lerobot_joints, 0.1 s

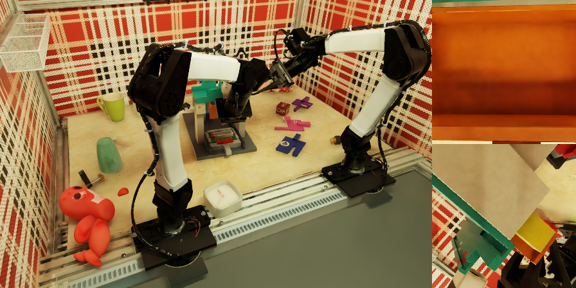R joints 13 75 59 -39 -55 83, 267 -99 230, 14 87 -47, -73 -23 -64, 17. L joints -64 87 68 -52 -29 -48, 217 46 158, 54 -5 -84, -18 -98 -6, 30. Camera -517 394 640, 75 -32 -58, -39 -92 0
{"right_j1.pos": 13.3, "right_j2.pos": 75.1, "right_j3.pos": 59.1, "right_j4.pos": -38.9, "right_j5.pos": -55.3, "right_j6.pos": 83.5, "right_grip.pos": 18, "left_j1.pos": -64.3, "left_j2.pos": 86.9, "left_j3.pos": 68.2, "left_j4.pos": -52.4, "left_j5.pos": -28.6, "left_j6.pos": -48.2, "left_grip.pos": 33}

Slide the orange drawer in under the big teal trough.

{"right_j1.pos": 13.3, "right_j2.pos": 75.1, "right_j3.pos": 59.1, "right_j4.pos": -38.9, "right_j5.pos": -55.3, "right_j6.pos": 83.5, "right_grip.pos": 17, "left_j1.pos": -66.9, "left_j2.pos": 83.9, "left_j3.pos": 63.3, "left_j4.pos": -42.6, "left_j5.pos": -38.4, "left_j6.pos": -49.3, "left_grip.pos": 32}
